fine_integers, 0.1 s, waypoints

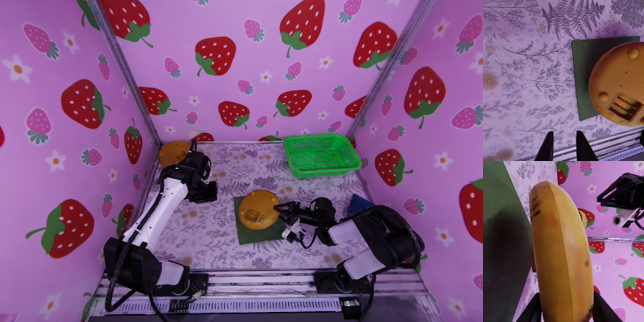R 246 -75 113, 31 94 -14, 5 14 99, 44. L 265 189 187, 19 -29 -94, -1 -96 29, 20. Camera -118 77 874, 64 -1 -77, -1 -100 0
24623,-7488,11344,3565,22059,19084,4419,26549,18865,18682,28333,217,2780,2038

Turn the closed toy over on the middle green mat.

24693,-7492,11362,3544,22007,19088,0,26535,18882,18659,28348,169,2713,1992
